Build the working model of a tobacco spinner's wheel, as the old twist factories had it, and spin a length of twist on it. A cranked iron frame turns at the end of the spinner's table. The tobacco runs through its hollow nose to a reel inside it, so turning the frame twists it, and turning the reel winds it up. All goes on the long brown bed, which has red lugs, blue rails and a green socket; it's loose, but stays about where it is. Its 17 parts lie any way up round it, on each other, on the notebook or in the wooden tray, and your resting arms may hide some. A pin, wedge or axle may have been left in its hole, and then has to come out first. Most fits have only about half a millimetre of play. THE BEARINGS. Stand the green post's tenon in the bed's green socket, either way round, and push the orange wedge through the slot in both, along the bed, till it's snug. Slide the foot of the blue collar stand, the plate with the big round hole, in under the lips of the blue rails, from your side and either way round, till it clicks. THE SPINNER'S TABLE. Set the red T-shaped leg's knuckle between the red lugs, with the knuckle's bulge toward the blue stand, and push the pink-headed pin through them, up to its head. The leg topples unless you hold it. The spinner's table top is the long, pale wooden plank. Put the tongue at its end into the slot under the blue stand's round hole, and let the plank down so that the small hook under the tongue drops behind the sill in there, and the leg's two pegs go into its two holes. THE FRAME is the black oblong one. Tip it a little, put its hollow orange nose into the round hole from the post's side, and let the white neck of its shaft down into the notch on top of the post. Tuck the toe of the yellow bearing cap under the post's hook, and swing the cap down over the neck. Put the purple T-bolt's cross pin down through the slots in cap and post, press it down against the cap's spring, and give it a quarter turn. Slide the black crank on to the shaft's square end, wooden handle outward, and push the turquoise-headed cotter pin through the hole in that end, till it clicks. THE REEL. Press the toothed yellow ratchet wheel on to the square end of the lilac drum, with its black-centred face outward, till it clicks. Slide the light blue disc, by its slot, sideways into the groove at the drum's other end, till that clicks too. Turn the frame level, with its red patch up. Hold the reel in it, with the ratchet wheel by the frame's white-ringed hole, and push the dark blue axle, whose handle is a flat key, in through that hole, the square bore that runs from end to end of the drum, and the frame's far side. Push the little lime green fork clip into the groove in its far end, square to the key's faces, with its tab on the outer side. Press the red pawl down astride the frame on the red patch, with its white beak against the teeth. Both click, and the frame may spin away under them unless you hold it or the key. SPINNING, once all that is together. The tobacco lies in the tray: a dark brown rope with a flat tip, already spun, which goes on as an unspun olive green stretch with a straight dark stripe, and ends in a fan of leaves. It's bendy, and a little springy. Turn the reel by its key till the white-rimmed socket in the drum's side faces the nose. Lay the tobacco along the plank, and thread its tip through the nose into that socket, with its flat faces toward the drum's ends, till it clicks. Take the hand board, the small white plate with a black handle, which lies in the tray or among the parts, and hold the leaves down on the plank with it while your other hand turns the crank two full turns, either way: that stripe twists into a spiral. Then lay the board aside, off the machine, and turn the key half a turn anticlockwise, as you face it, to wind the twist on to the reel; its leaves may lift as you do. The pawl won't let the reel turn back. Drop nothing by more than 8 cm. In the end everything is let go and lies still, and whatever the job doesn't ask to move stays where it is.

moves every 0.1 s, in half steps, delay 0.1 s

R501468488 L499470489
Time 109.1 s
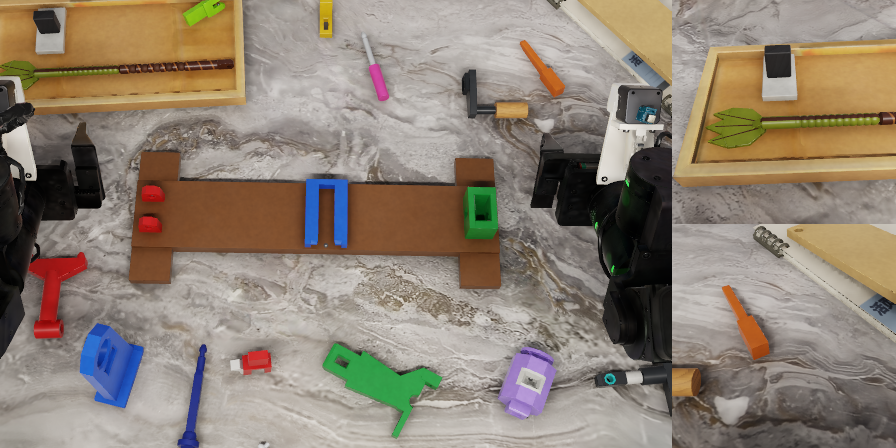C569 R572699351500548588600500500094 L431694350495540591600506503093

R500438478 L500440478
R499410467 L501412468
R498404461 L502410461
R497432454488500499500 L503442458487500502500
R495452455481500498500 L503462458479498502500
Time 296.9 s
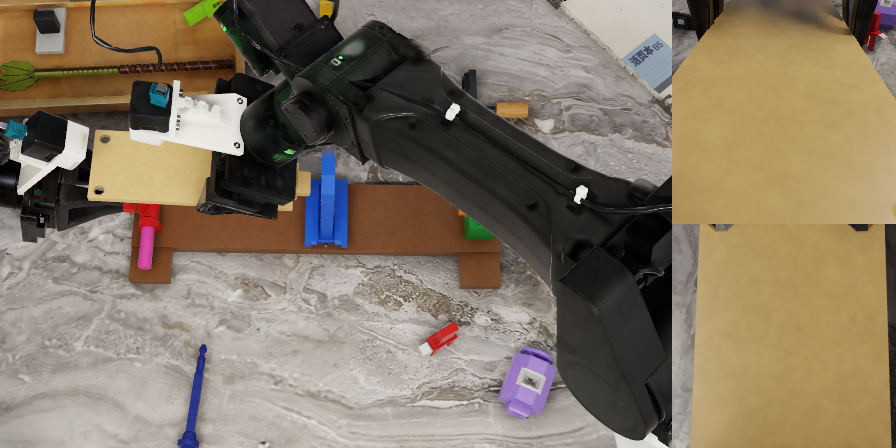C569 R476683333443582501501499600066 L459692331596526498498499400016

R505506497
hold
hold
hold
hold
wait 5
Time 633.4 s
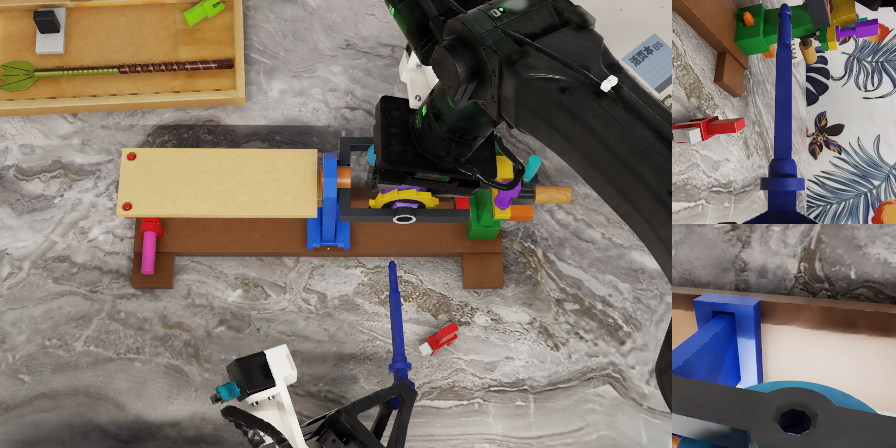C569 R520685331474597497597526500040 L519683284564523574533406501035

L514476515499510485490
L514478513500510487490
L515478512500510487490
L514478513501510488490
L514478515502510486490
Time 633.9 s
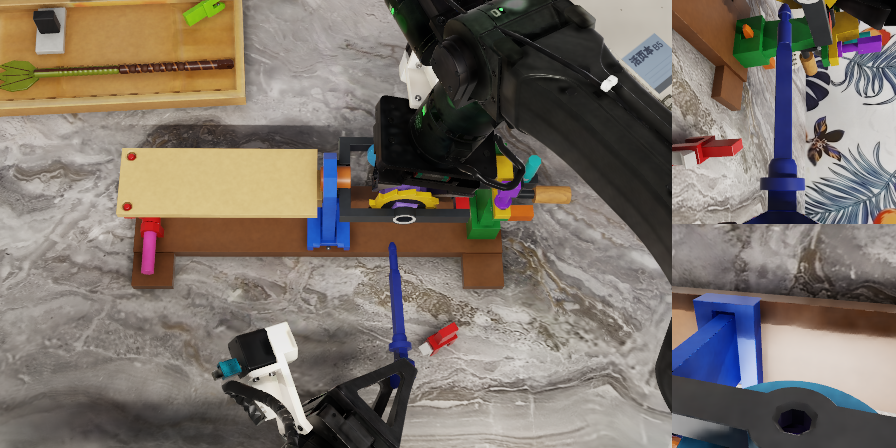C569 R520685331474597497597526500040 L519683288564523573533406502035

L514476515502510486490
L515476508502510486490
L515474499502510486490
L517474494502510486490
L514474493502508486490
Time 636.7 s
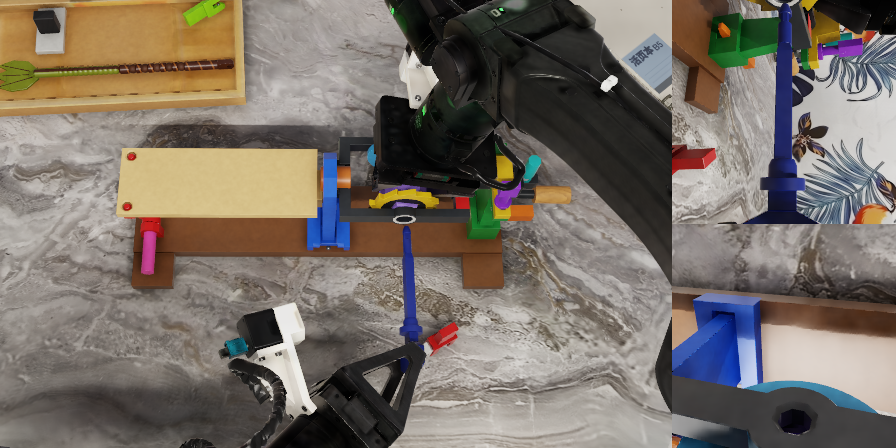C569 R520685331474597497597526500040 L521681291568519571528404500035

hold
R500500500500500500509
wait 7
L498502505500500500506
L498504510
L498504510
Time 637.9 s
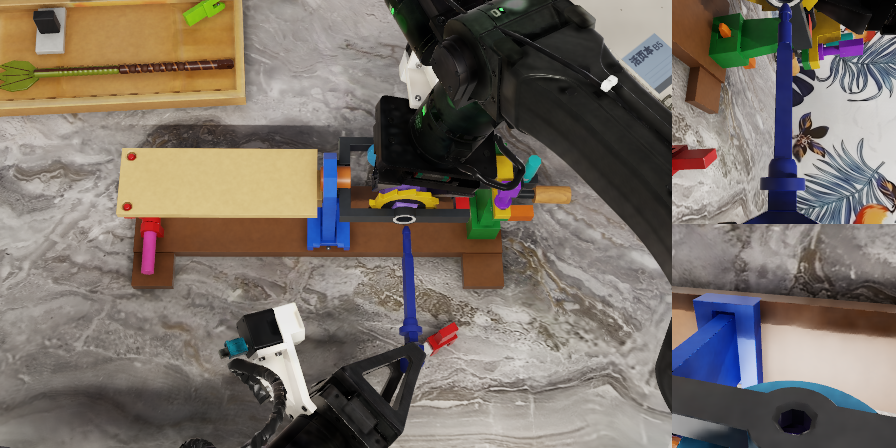C569 R520685331474597497597526500040 L521681291568519571528404500035

L499504512
L503504510
L504504512
L504504512
L505502513
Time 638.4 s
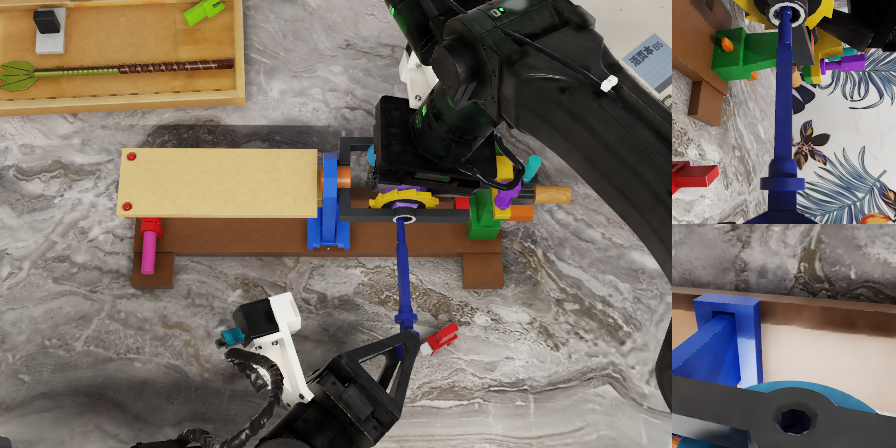C569 R520685331474597497597526500040 L520681293567520572528404500035

L505502513
L506502515
L505502518
L506502520
L505502522
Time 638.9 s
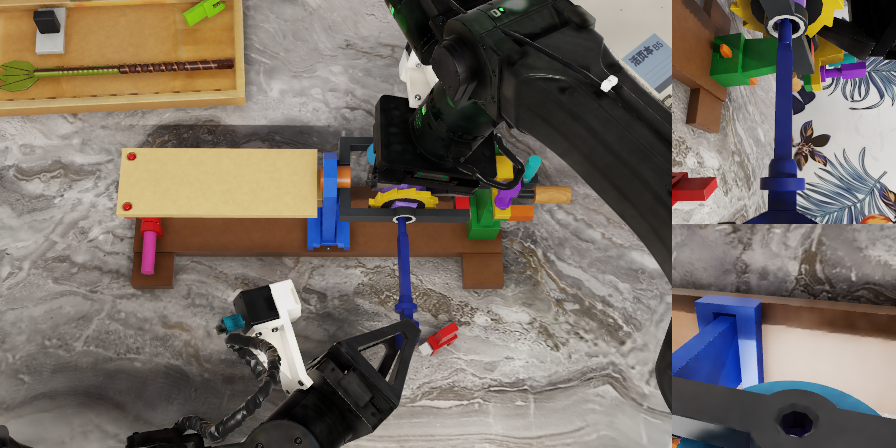C569 R520685331474596497597526500040 L520681296567520571528404500035

L506504520
L506504521
L505504522
L506502521
L506502515
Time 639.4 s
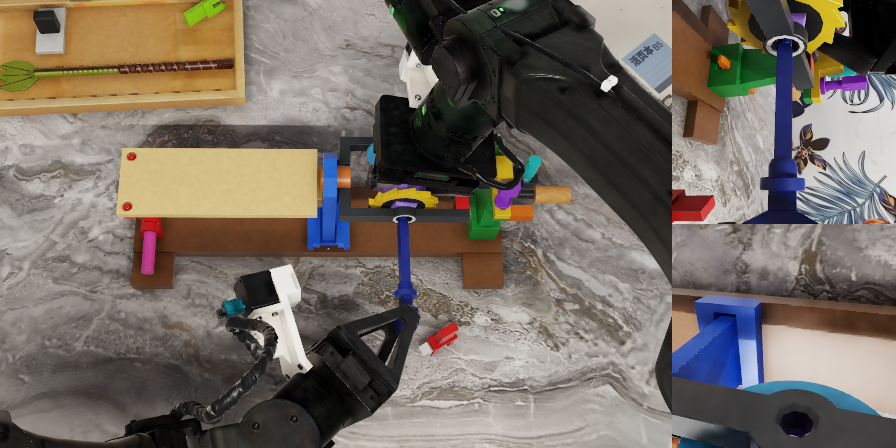C569 R520685331474596497597526500040 L520681299568520571528404500035

L505502511
L505504506
L505504506
L505504506
L505502506
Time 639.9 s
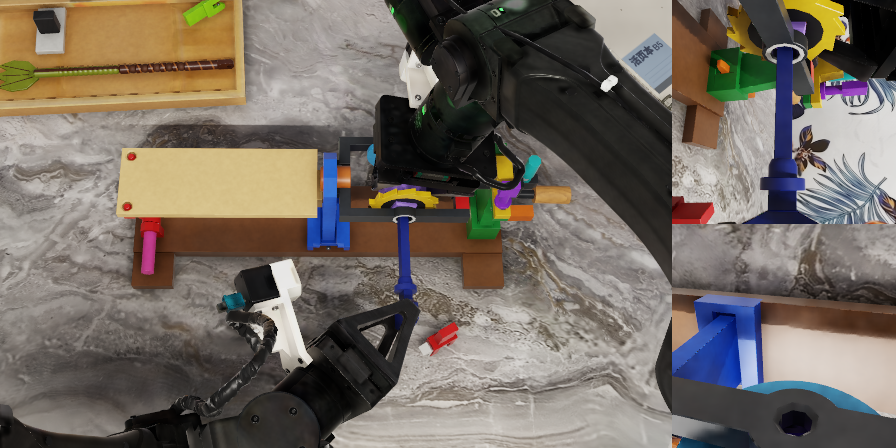C569 R520685331474597497597526500040 L520681300568520571528404500035

L504502503
hold
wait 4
L502502504
L502502508
L500502513
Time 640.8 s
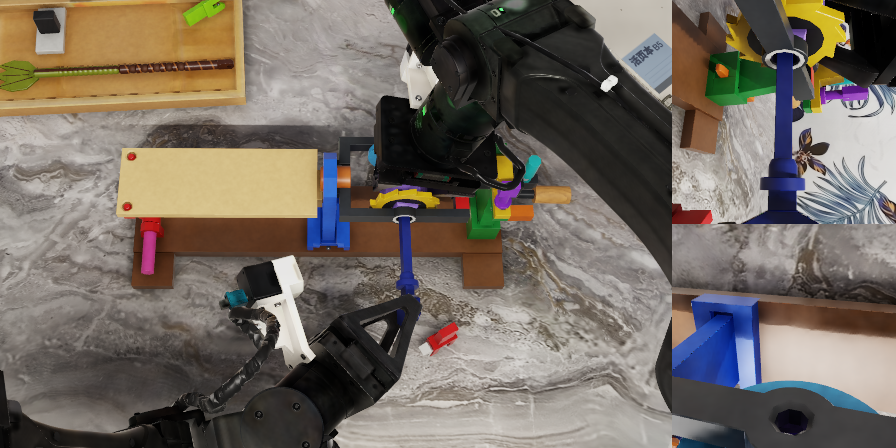C569 R521685331475597497597526500040 L520681301567519571528404500035

L500502513
L500502513
L499502516
L499502512
L500502513503502501500
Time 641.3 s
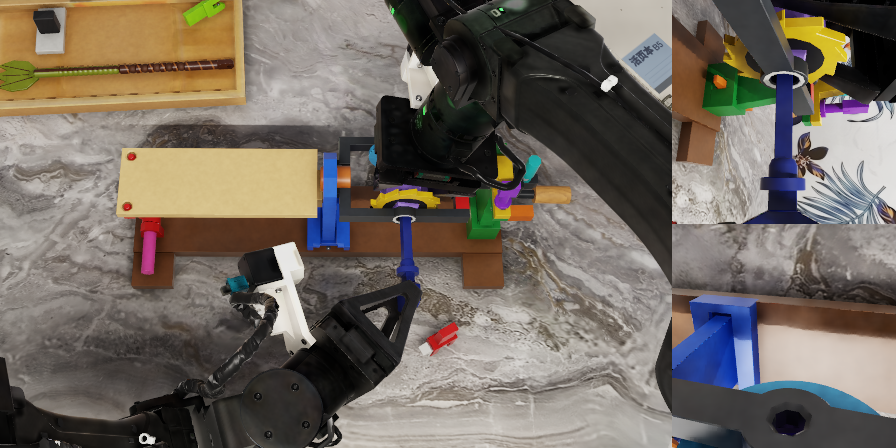C569 R521685331475597497597525500040 L520681304567519571527404500035

L500502513
L500502513
L501500515
L499502516
L501500515
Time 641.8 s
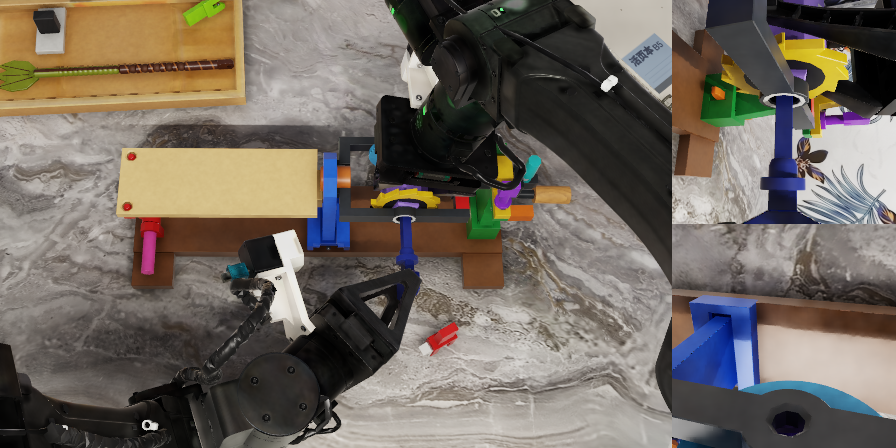C569 R521685331475597497597525500040 L520681307568518571527404499035

L501500515
L501502515
L500502518
L500502518
L499500516
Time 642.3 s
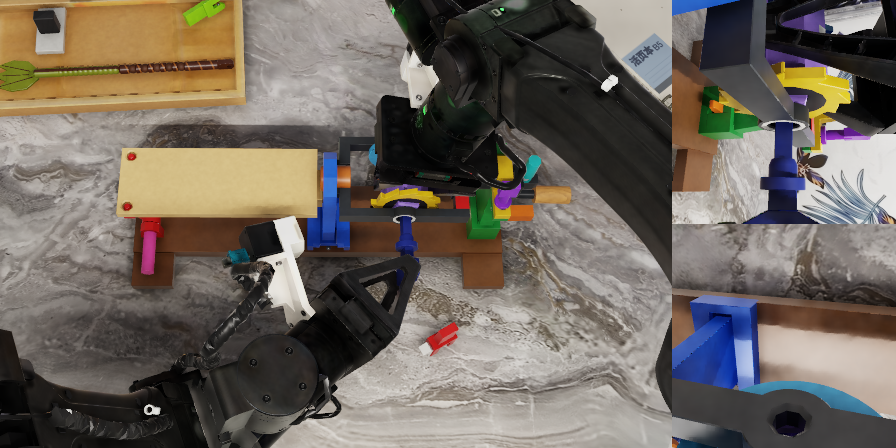C569 R521685331475597497597525500040 L520681310568518571527404499035

L501502515
L501502515
L501502515
L500500500500500500500
L500500500
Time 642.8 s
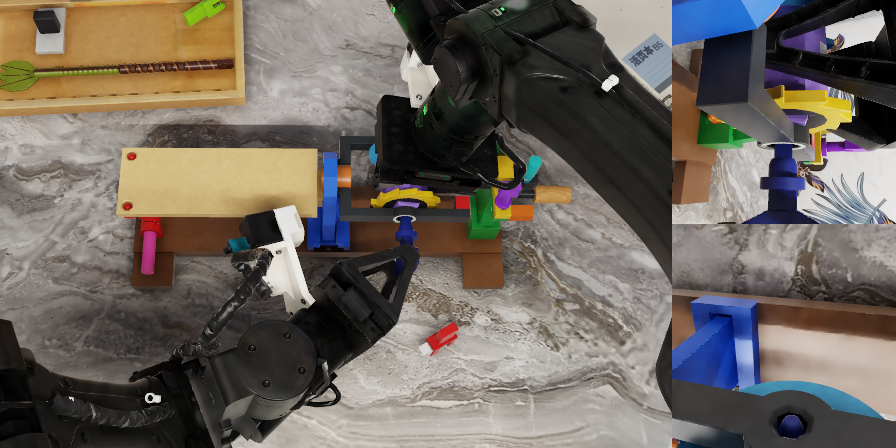C569 R521685331475597497597526500040 L520681312568518571527404499035

hold
hold
R502500499500500500518
R501500497500500500518
R502502499500498500511
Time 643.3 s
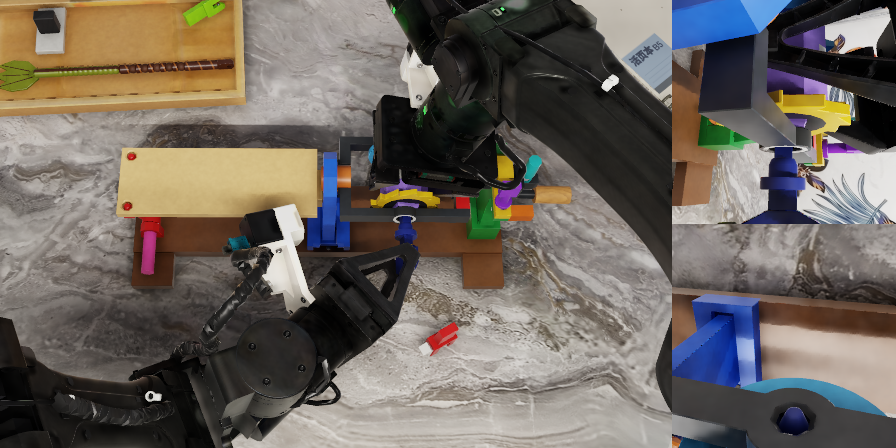C569 R521685331474596497597526500052 L520681312568518571527404499035

hold
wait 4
L500498504
L500500509
L499498512
L501498515501500502500
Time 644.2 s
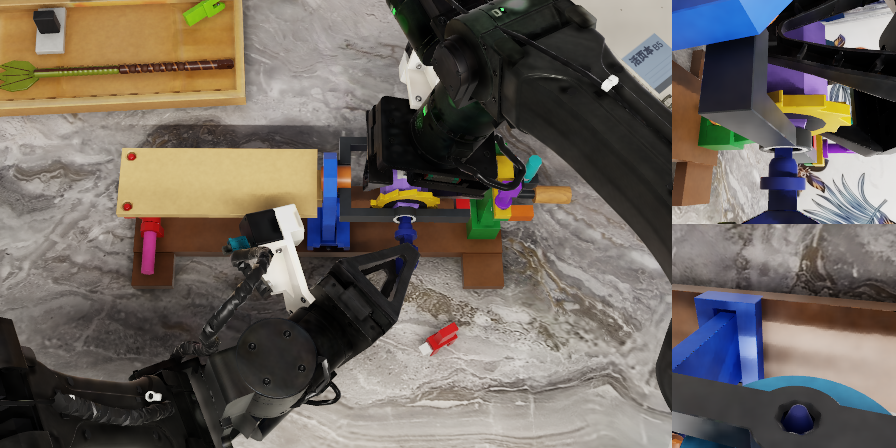C569 R520685330473596496596527500057 L520681312568518571527404499035

L500498518
L501498520
L501498515
L502500513
L500500513
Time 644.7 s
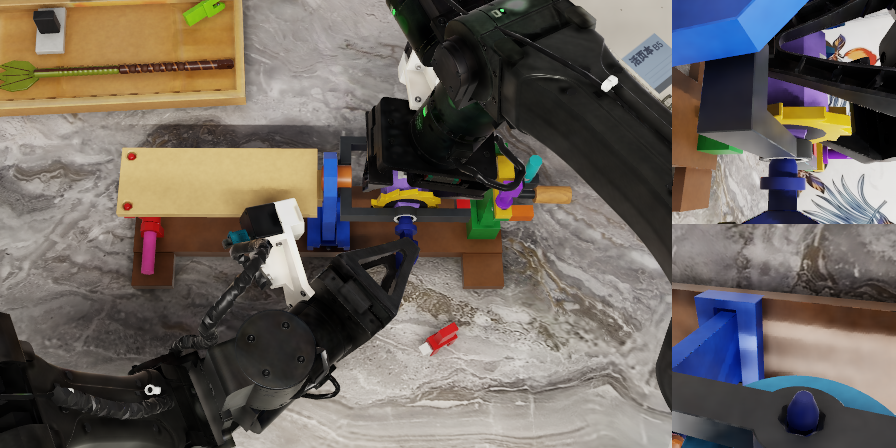C569 R520685330473596496596527501057 L520681314568519571527404499035

L500500513
L500498513
L500500513
L500498513
L500498513
L498500510
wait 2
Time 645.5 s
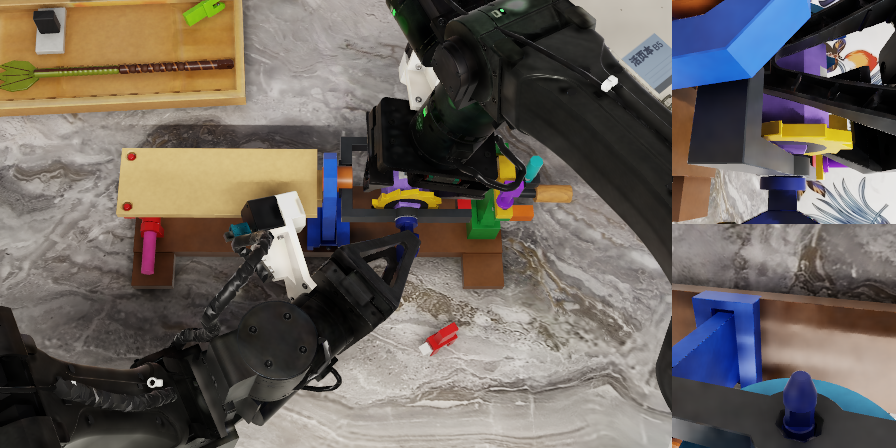C569 R521685330474596496596526501057 L521681315568519571527404499035

hold
L501500497500500500518
L501500497500500500518
L501500497500500500512
hold
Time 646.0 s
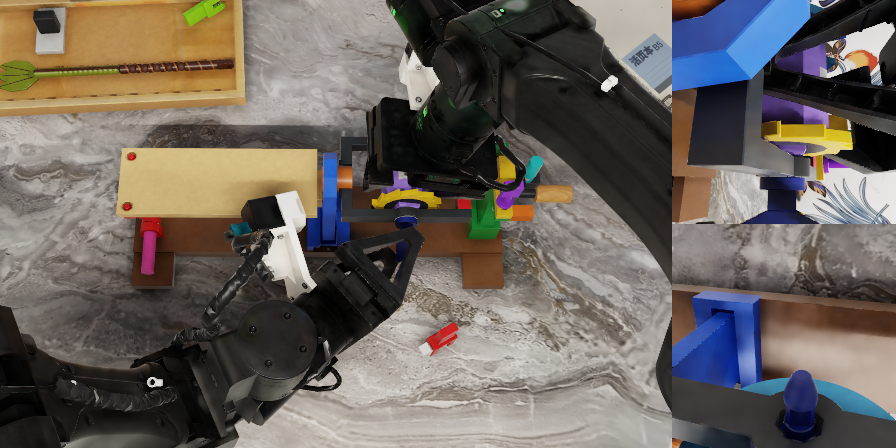C569 R521685330474596496596526501057 L521681315568519571527404499052

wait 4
R507466501 L480496479
R513434500 L461490459
R517414494505484497495 L433472453
R516412487510466497495 L418448459
R518426469512450494495 L407430480
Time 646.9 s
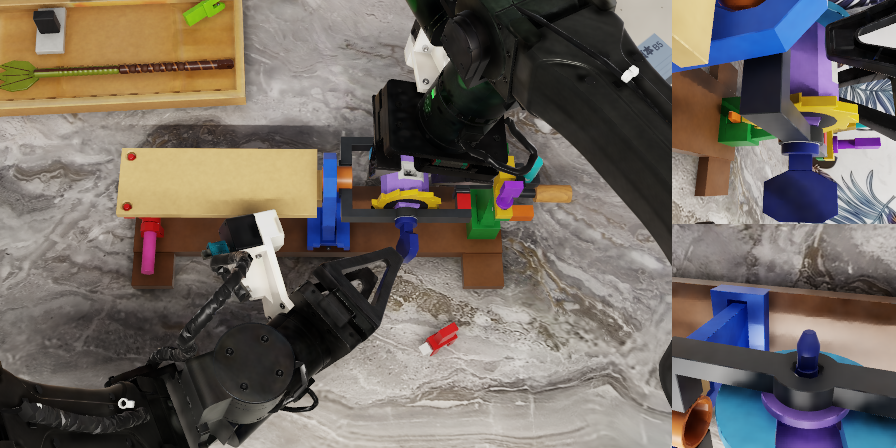C569 R522675331474596498596527506053 L513678309568519571528404499052

R518438461511440490495 L402436489
R517448458512434489495 L402454497
R512450458513430491495 L408470491496506509500
R511460456513428491495 L418484484493510513500
R512468458514428493495 L424492483489512514500
